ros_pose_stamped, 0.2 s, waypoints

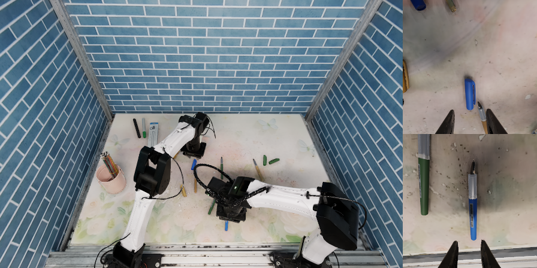R 151 -44 59, 2 5 -100, -18 -98 -5, 25. L 427 89 63, 6 -3 -100, -26 -97 1, 36. Camera -120 73 888, 64 -2 -77, -1 -100 1
right_pose: {position: {x: 0.1512, y: -0.0437, z: 0.0591}, orientation: {x: -0.996, y: 0.089, z: -0.008, w: 0.024}}
right_gripper: {position: 0.0248}
left_pose: {position: {x: 0.4268, y: 0.0887, z: 0.0632}, orientation: {x: 0.991, y: -0.131, z: 0.033, w: 0.010}}
left_gripper: {position: 0.0359}

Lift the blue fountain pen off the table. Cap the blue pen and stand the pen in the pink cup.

right_pose: {position: {x: 0.1449, y: -0.0520, z: 0.0581}, orientation: {x: -0.996, y: 0.091, z: 0.002, w: 0.002}}
right_gripper: {position: 0.0238}
left_pose: {position: {x: 0.4094, y: 0.0913, z: 0.0630}, orientation: {x: 0.992, y: -0.123, z: 0.002, w: 0.003}}
left_gripper: {position: 0.0349}
